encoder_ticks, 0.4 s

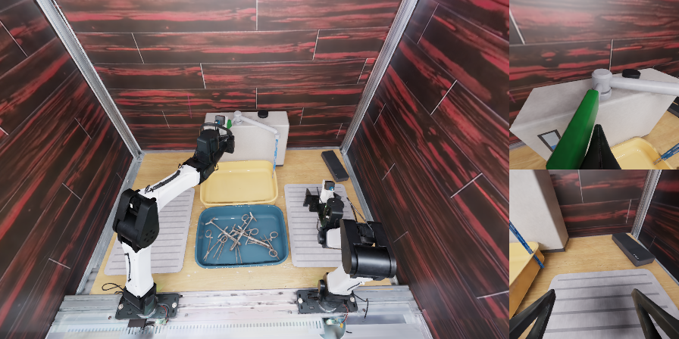R joints -8 90 18 58 -5 3, 385 -339 114, 97 -4 -25, -6 -100 -7, 95. L joints -29 116 95 12 -11 -1, 563 33 297, 94 -30 -15, -31 -95 -2, 0. Camera -125 -57 894, 63 -1 -77, -3 -100 0
1961,3067,2249,2707,1995,2083,95,1713,3367,3133,2189,1919,2041,0

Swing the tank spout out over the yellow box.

1961,3067,2249,2707,1995,2083,95,1801,3371,3169,2202,2046,2047,0
